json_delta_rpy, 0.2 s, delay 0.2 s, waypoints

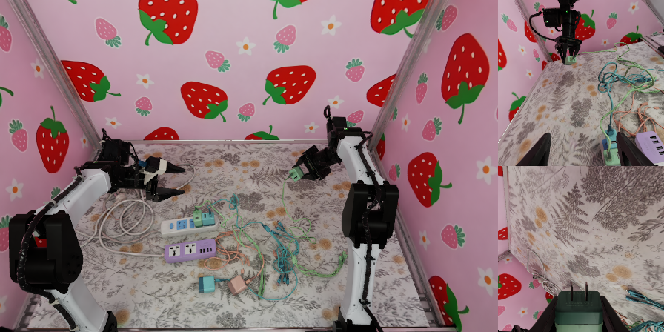R 487 -227 134, 20 56 -80, -65 -53 -54, 40. L 378 142 226, 12 -96 -25, -97 -6 -25, 65. Camera -126 -54 887, 65 0 -76, -1 -100 0

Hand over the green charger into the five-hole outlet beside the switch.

{"right": {"position": {"x": -11.2, "y": 67.2, "z": 37.1}, "rotation": {"roll": 17.3, "pitch": -1.6, "yaw": 2.1}, "grip": 0.00}, "left": {"position": {"x": 8.8, "y": -42.7, "z": 25.1}, "rotation": {"roll": -1.7, "pitch": -14.7, "yaw": -0.5}, "grip": 0.69}}
